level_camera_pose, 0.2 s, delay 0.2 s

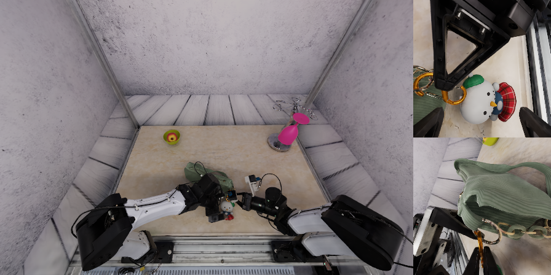R 115 706 260, -87 28 40, 43 83 35, 3. L 70 714 222, 66 75 4, 6 0 -100, 86. Camera 803, -1 75 66, 100 1 0
R529677315413528540543583535003 L518679305566575504506500400086

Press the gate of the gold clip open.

R529678314414530541543587525000 L519680306566575505507500400086
